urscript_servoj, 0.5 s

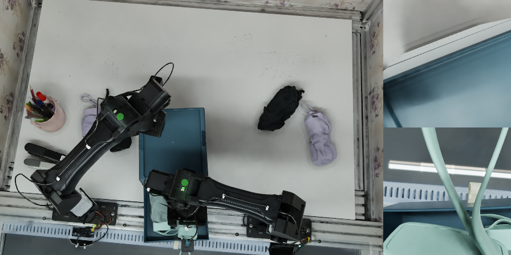R joints 79 96 90 -90 -25 -107, -20 -19 188, -42 0 -91, -8 100 3, 48. L joints -41 93 106 -88 0 -29, 239 93 264, 22 -18 -96, -22 -97 13, 4. Camera -83 -37 1455, 26 2 -97, 8 -100 0
servoj([1.3716, 1.6782, 1.5781, -1.5669, -0.4370, -1.8738]) # right
rq_move(118) # right
servoj([-0.7234, 1.6159, 1.8563, -1.5319, -0.0010, -0.5091]) # left
rq_move(243) # left

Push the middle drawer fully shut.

servoj([1.3030, 1.7404, 1.5039, -1.4839, -0.3378, -1.9710]) # right
rq_move(244) # right
servoj([-0.7227, 1.5836, 1.7465, -1.4525, 0.0004, -0.5063]) # left
rq_move(246) # left
